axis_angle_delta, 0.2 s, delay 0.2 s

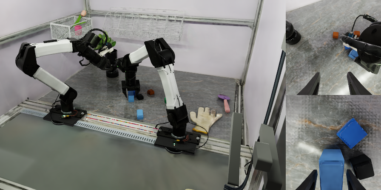R 239 33 32, 19 9 -98, 43 -90 0, 52. L 238 171 192, 61 -35 -71, -50 -87 0, 50. Camera -901 -447 735, 82 29 -49, 33 -94 0

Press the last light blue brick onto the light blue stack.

right position: 0.4 0.0 7.6; rotation: 0.52 -0.85 -0.01 1.6; gripper: 5.2
left position: 0.0 0.0 0.0; gripper: 5.1
